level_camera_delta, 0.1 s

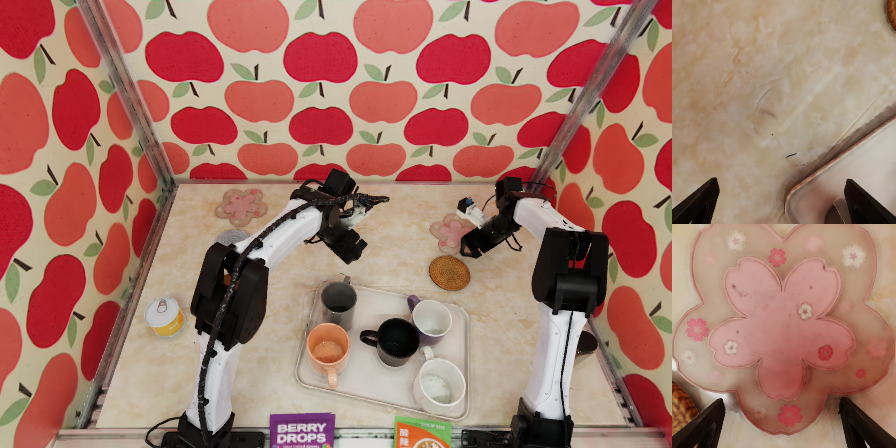R 402 863 628, -18 95 24, 81 1 58, 86. L 38 767 554, 30 91 27, 68 -1 -74, 89. Camera 879, 2 78 63, 100 -2 0

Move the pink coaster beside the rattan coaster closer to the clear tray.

R501503499499501499499 L500500500500500500501
